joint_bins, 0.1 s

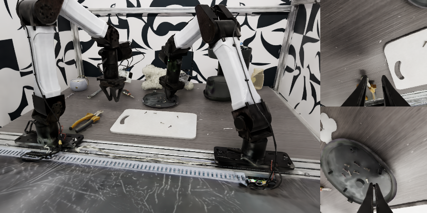R joints 36 127 98 -47 0 74, 395 -28 33, 20 13 -97, -60 -76 -23, 4. L joints -23 94 62 -55 -1 -2, 257 184 68, 1 -1 -100, -38 -92 0, 27. Camera -550 -138 393, 91 15 -39, 16 -99 0

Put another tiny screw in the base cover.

128 128 128 128 128 128 0 128 128 128 128 128 128 74
